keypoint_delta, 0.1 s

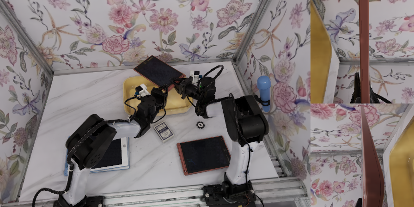R 67 683 578, -79 5 61, 1 100 -7, 6. L 33 680 539, 43 4 90, 4 -100 2, 5. Camera 847, -2 84 55, 100 2 0

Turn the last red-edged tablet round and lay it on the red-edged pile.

R505493494505498503504489506 L471493521556501462557491463
